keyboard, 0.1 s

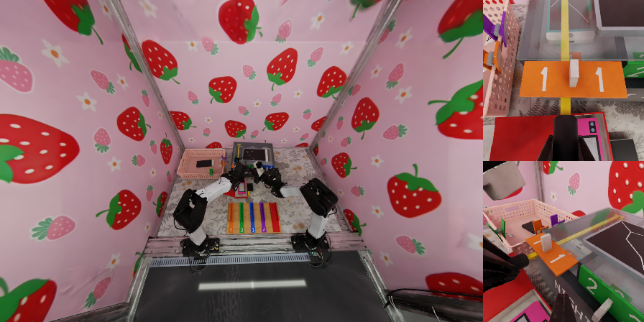R 65 746 530, -74 16 66, 66 0 75, 0. L -30 763 511, 1 70 71, 100 2 -4, 20. Camera 893, 0 77 63, 100 0 0

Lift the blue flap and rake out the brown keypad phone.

L> x20
